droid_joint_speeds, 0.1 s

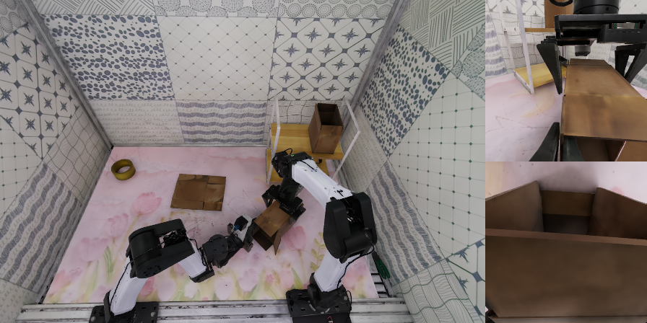R joints 14 97 77 -76 -8 59, 266 -212 121, -15 11 -98, -71 -70 3, 92. L joints -66 123 40 84 -18 2, 242 -121 113, 66 -75 0, -75 -66 0, 7. Camera -133 -28 888, 64 -7 -76, -7 -100 2

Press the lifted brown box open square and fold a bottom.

[0.02, -0.01, -0.02, 0.01, 0.04, 0.01, 0.00, 0.00, -0.01, 0.00, -0.03, 0.00, -0.02, 0.81]
